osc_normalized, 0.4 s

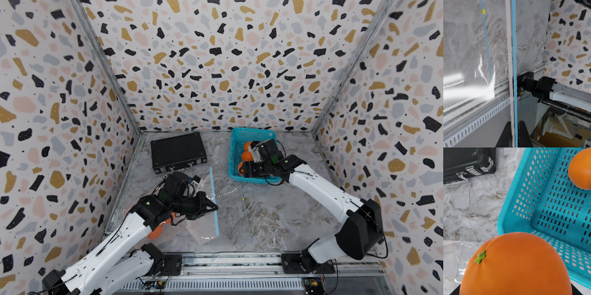R 332 -73 192, 42 42 -80, 27 -90 -34, 69. L 149 71 226, 11 -83 -55, 7 -55 84, 3. Camera -105 64 882, 64 -3 -77, -1 -100 2

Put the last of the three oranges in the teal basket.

[0.265, -0.119, 0.020, -0.116, 0.117, -0.100, -0.11, 0.000, 0.000, 0.000, 0.000, 0.000, 0.000, 1.00]
